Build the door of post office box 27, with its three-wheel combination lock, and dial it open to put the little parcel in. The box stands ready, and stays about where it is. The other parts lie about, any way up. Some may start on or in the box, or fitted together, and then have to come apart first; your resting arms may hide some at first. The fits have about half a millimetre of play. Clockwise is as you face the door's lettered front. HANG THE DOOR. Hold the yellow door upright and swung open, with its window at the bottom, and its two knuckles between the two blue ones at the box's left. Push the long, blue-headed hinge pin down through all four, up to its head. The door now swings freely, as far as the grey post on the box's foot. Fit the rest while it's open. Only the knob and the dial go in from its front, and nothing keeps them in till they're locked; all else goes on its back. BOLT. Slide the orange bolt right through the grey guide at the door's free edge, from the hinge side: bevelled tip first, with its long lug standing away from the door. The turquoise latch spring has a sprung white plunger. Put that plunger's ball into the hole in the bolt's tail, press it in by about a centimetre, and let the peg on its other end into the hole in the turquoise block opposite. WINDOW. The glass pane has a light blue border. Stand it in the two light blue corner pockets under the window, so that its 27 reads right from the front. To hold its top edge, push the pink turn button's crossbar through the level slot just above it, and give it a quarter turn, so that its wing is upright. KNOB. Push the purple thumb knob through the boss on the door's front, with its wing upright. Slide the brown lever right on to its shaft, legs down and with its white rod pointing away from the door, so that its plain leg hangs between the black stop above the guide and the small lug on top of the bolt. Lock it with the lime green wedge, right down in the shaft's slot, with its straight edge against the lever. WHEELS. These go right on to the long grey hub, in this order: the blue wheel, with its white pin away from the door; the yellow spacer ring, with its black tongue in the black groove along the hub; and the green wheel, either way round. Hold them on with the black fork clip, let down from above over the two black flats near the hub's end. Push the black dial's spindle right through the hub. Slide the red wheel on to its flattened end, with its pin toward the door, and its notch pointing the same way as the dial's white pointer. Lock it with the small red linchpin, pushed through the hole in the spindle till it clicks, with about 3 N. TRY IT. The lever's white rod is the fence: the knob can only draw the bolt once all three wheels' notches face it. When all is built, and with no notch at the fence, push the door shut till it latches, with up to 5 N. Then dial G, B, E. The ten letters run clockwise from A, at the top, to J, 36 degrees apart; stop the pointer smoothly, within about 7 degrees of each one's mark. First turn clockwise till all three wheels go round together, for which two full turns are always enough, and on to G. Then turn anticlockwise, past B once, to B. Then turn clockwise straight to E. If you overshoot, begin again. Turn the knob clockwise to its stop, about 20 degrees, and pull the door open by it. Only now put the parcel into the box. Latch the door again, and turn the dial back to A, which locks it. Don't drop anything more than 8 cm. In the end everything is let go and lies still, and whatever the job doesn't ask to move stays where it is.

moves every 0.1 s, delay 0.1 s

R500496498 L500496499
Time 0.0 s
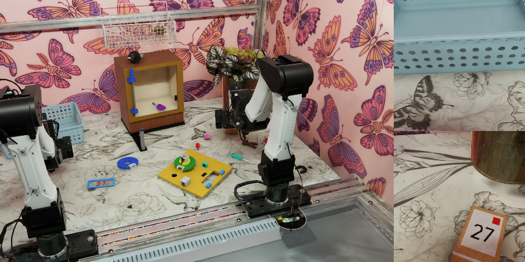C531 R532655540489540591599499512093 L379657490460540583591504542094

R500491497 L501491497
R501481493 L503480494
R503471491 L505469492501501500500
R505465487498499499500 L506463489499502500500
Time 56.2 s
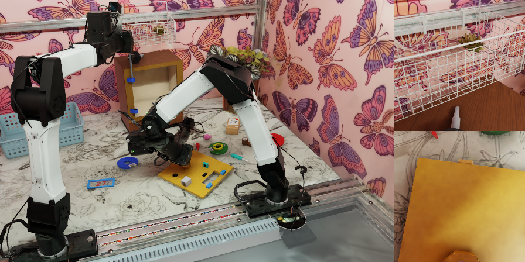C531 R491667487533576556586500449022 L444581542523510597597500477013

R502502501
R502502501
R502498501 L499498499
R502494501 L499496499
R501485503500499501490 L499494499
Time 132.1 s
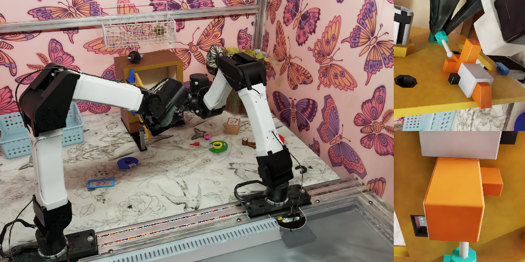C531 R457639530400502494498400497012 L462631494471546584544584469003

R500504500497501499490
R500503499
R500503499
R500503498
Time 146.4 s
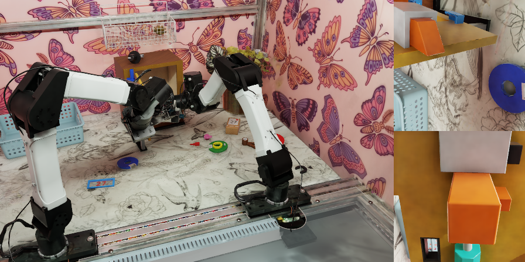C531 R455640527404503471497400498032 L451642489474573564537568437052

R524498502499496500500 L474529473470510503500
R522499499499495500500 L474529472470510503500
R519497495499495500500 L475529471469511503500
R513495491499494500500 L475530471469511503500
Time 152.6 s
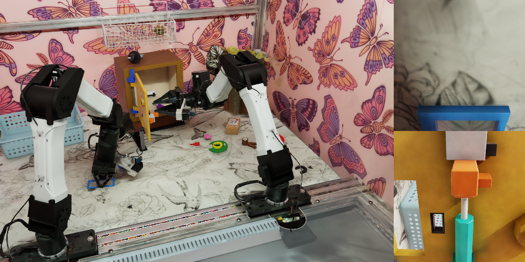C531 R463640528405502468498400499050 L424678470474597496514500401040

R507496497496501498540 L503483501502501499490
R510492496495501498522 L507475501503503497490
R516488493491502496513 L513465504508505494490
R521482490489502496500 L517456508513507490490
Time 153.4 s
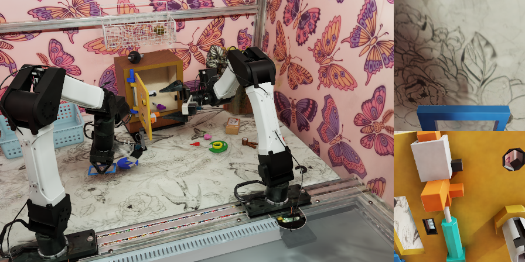C531 R472634526404504472491402516092 L427663471483597515505516401040

R531474476474504490500 L532467510521516483490
R530476474472504489500 L533465513523516482490
R529478472471505488500 L534463514524516482490
R527480470469505488500 L535462514524516482490
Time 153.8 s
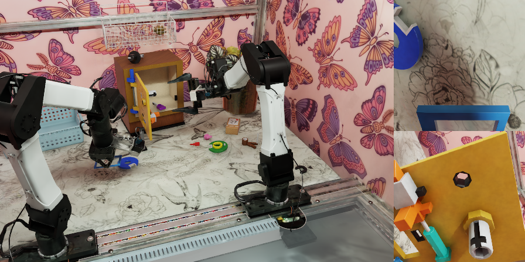C531 R479626521403506476486407533092 L432657472497595531496531405040

R525482468469505488500 L536461515524517481490
R523483467468505488500 L536459514524517481490
R521483467468506488500 L536458514525517481490
R519482467468506487500 L536455514526517481490
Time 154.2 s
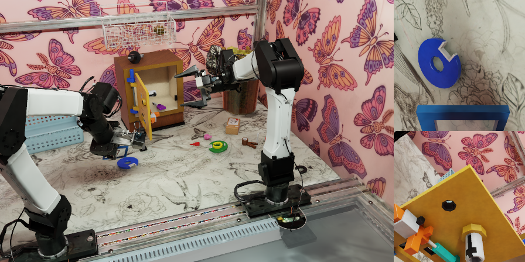C531 R485618514403510479480419555092 L439650474514587547490549413040

R517482466468506487500 L537454514527518481490
R515482466468506488500 L537452514527518480490
R511479466469506488500 L536450514528518480490
R509476465470506488500 L535447514528517480490
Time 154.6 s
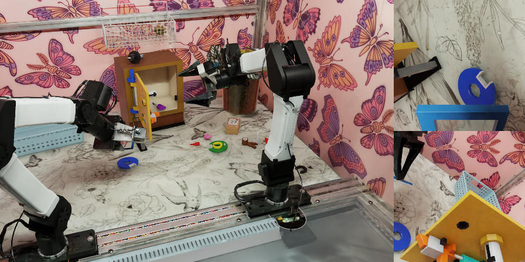C531 R489612506403515481476439575092 L446643476532574559487565425040

R506476464470506488500 L535444513529517480490
R503476464470506488500 L534442512530518480490
R501476463470506488500 L533441510530518480490
R499476464471506488500 L532439509531518480490
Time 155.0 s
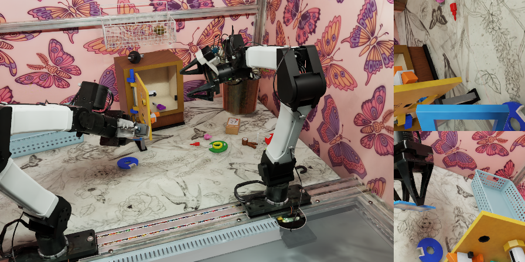C531 R491603496404521482476466591092 L454635479552555566489581442040

R499478467473507489500 L531437508532518479490
R499481470476507490500 L531436507532518479490
R500486477480506492500 L530437505531518480490
R501489482485505494500 L529437503531518480490
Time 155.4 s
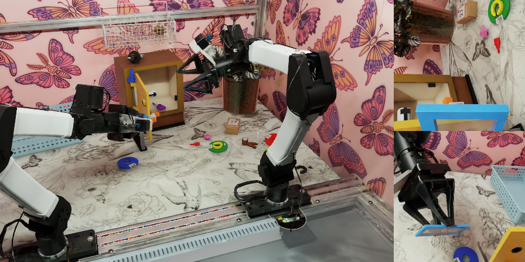C531 R489597488405526482478486597092 L461627481566535567494591459040

R502493488490503496500 L528436501531517480490
R503495491494502498500 L527436499531517480490
R503495492 L520445496526514484490
R503494492 L518446493525513485490
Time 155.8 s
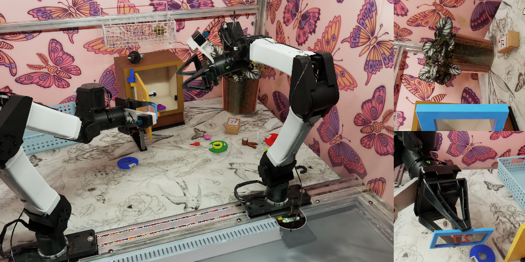C531 R489597486406528482481498598092 L468619485577512563504597477040

R503494492 L516449491523513486490
R503494492 L517452491521512486490
R503495493 L514458490518511488490
R502497496 L512457489518510489490
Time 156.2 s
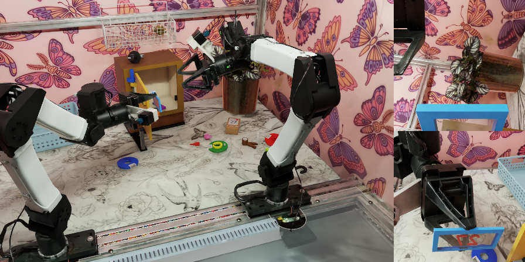C531 R489595485405528483481498598092 L471613486582497557511599489040

R500500498 L511456488518509490490
L512458489517509490490
L512459490516509490490
L510461491515508491490
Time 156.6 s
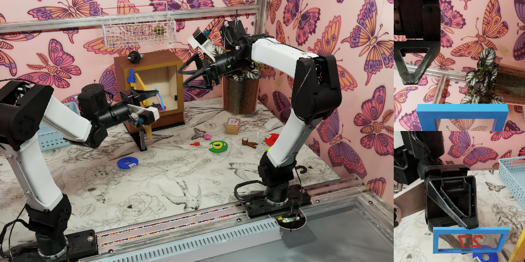C531 R489595484406528482481498598092 L474610485584488552516599496040

L509462490515507492490
L509462489515507492490
L508465490513507493490
L506469490511506494490
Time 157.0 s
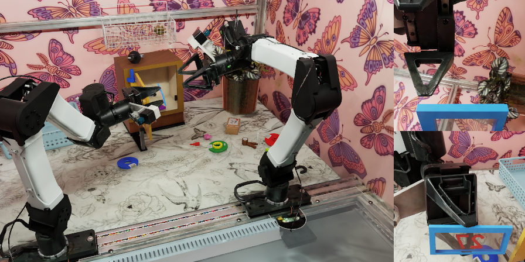C531 R489595484406528482481498598092 L476606485586481548520598502040

L504471490509505495490
L504473491509504495490
L504474491508504495490
L503475492508504495490
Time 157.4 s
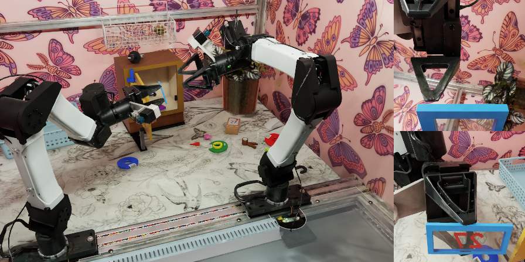C531 R489595484406528482481498598092 L476605485586479546521598503040

L503479493507503496490
L502486494505502498490
L501493496
L500497498
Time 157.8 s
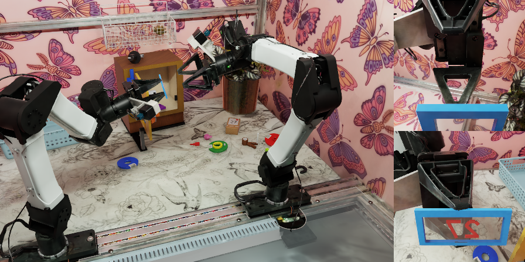C531 R489595484405528482481498598092 L477600483587474542525596509040

L500498499
L499498500
L499498500
L499498500
L499498500
hold
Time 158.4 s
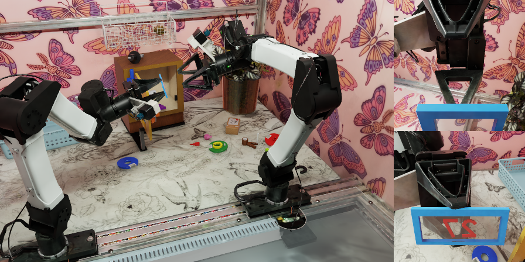C531 R489595484405527482481498598092 L477599483587473542525596509040

hold
L500502502
L500502502
L500502501
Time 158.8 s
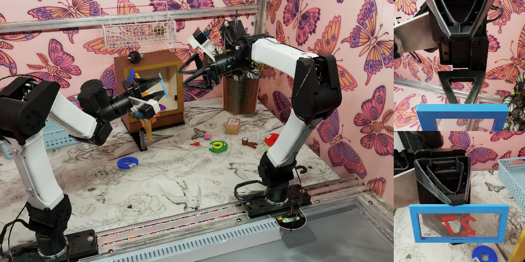C531 R489595484405527482481498598092 L477599483587473542525596510040

L500502501
L500502501
hold
hold
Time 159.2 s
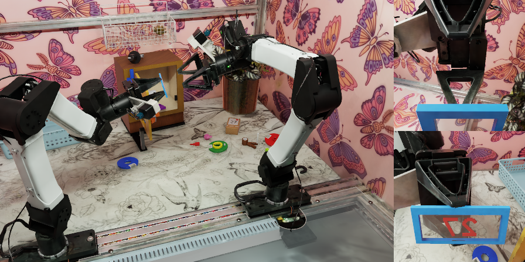C531 R489595484405527482481498598092 L477599483587473542525596509040

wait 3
R497501499
R493502498
R487503497
R482502498
R483501501502502501500
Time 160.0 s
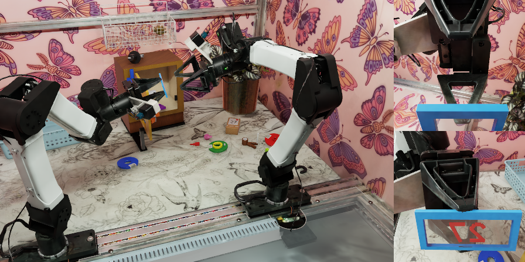C531 R486597482406527478478500597092 L477599483587473542525596509040

R485500504502504501500
R491499507502505501500
R495498507503504500500
R498497507503504500500
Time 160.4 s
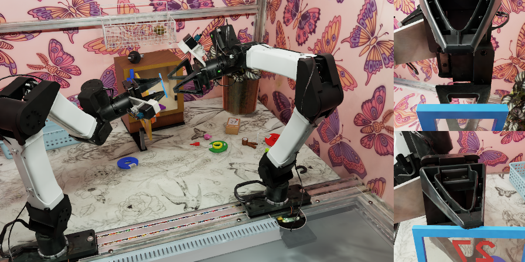C531 R482597481406526478477500597092 L477599483587473542525596509040

R499498506503504500500
R498498506503503500500
R497499505503503500500
R495500503502502500500
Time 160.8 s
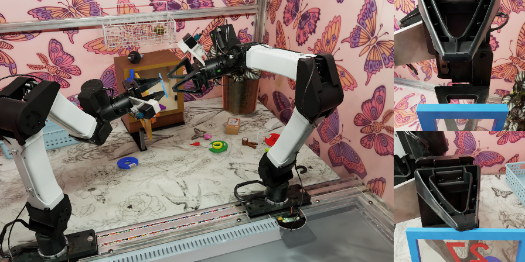C531 R482597482406526480479499598092 L477599483587473542525596509040

R493501501
R492502501
R491503501
R491503502
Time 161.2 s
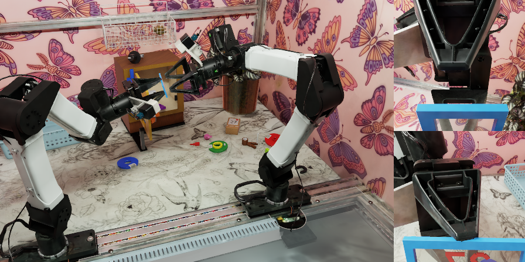C531 R480597481405526480479498598092 L477599483587473542525596509040

R491504502
R492503503
R493503503
R496502503
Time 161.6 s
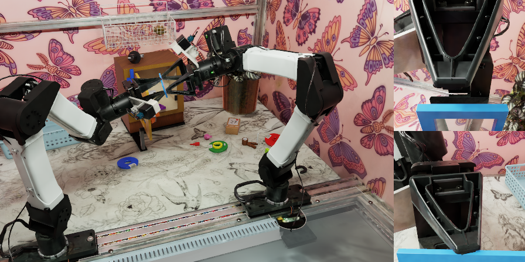C531 R478598481406526480479498598092 L477599483587473542525596509040

R498502503
R499502503
R499501503
R499501503500502499460
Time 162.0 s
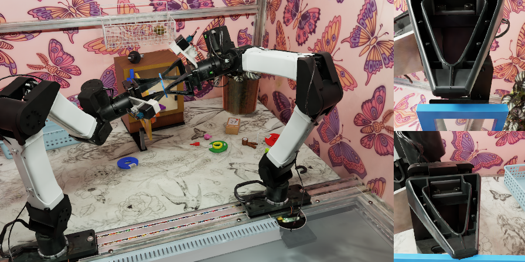C531 R477598481405526481480498598092 L477599483587473542525596509040

R499502502500501499460
R500501501500501499460
R500501501500501499460
R499501501500501499460
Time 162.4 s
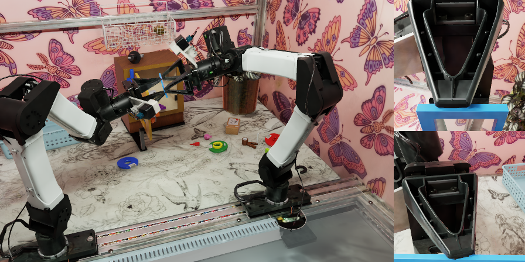C531 R477598482405526482480498598083 L477599483587473542525596509040

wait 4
L500501500499500500514
L500500500499500500511
L500500500499500500510
R502497499
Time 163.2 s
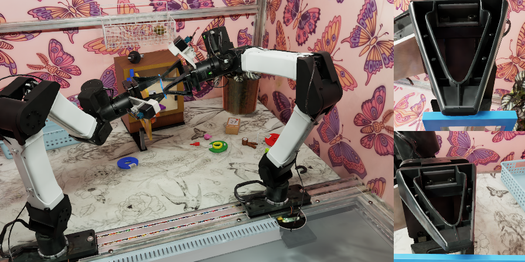C531 R476599482406528483482499598083 L477599483587473542525596509050

R503495499
R503495499
R502495498
R502495497
R501495497 L497500499
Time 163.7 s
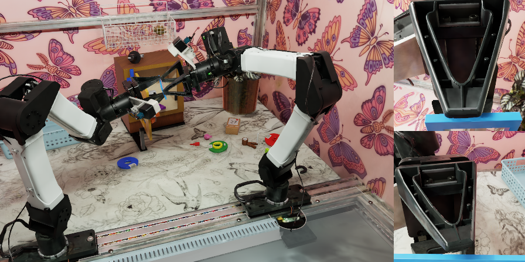C531 R476600482406528483482499598083 L477599483587474542525596509050

R501495497501498502490 L495501498
R501495498 L488503495
R501496499 L483505491
R501497500 L477507488500499500500
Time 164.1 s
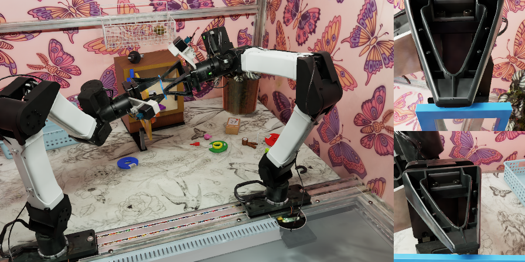C531 R476599481406527481480499598083 L475601483587475543524597507050

R500498501 L475505484501498500500
R500498501 L478506486500494501500
L482508491498491501500
L489514499494486503500
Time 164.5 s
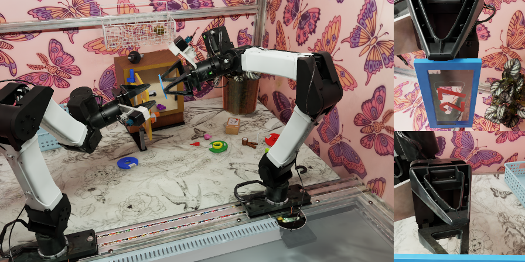C531 R476598481406527481480499598083 L468604480585476547524597506050

L494521507490481505500
R500502505 L496527512487478507500
R500504509 L497531514486476508500
R501509520501500498490 L494535516485474509500
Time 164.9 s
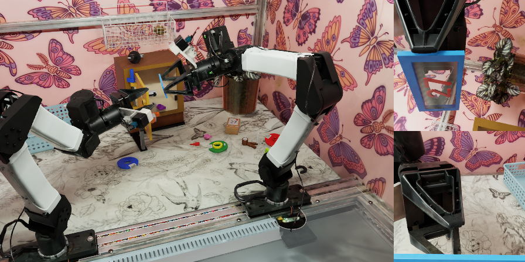C531 R477598482405527482480497598083 L468608480576485563519598501050

R500516529501499497490 L492536517485473509500
R502523536501498496490 L490533516486475508500
R505528536500497495490 L489529514488476507500
R506527531499496496490 L489522512490479506500
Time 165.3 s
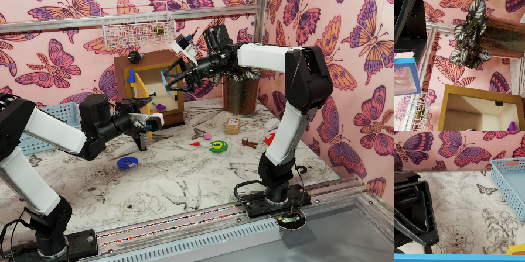C531 R478601492406528484482495598083 L468617483563499578513599490050

R508525530499496498490 L491517511491481506500
R510525529498496499490 L492515511492481505500
R511524529498496499490 L494511512493482504500
R513525530497497500490 L496512512492482503500
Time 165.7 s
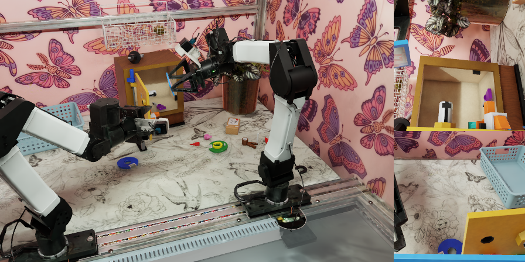C531 R481607505406531484482494598083 L466625485548512587508598482050

R514525529497497502490 L495513512491481503500
R513523522496497502490 L496510511493483503500
R510524523496497503490 L495512511492481503500
R507523524496497504490 L495516511490478504500
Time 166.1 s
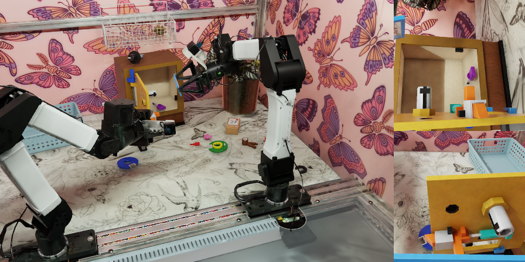C531 R485613517406530485482493598083 L466630487532523592506596474050

R500526526495498506490 L496518511489476504500
R493529525495499506490 L495520511488475504500
R482529521495498507490 L492520509489477504500
R475529519496497507490 L491519507490478505500
